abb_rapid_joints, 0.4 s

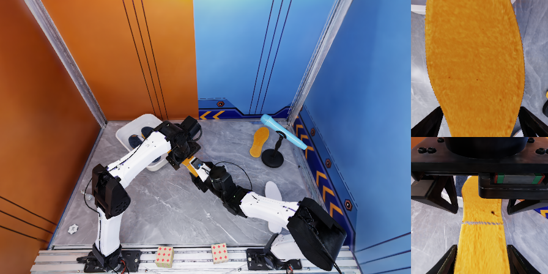R joints 46 79 36 24 8 -12, 301 -19 172, 75 58 -33, 66 -71 25, 58. L joints -40 117 117 -74 -7 -81, 355 31 178, 28 -6 -96, 64 -73 23, 90. Camera -129 -56 878, 65 0 -76, -1 -100 -1
T_ROB_R: MoveAbsJ [46.4,79.4,35.6,23.9,7.8,-11.9], vmax, fine, tool0;
T_ROB_R: g_MoveTo 57.9;
T_ROB_L: MoveAbsJ [-40.0,117.4,116.6,-74.1,-6.9,-80.9], vmax, fine, tool0;
T_ROB_L: g_MoveTo 90.1;

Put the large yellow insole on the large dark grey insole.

T_ROB_R: MoveAbsJ [46.1,79.5,35.7,23.9,7.1,-12.0], vmax, fine, tool0;
T_ROB_R: g_MoveTo 37.3;
T_ROB_L: MoveAbsJ [-40.0,118.1,117.3,-74.9,-7.0,-80.8], vmax, fine, tool0;
T_ROB_L: g_MoveTo 40.2;
